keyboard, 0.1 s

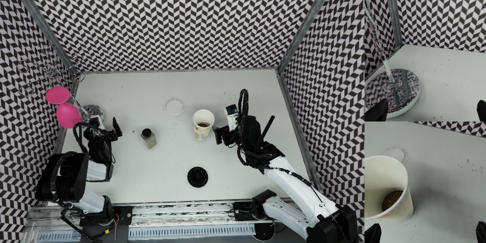R 172 756 400, -31 57 76, 92 -2 39, 94. L -344 811 441, -25 14 96, 97 -2 25, 94. Camera 927, 0 88 48, 100 0 0

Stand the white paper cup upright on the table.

R> a3 r1 k1
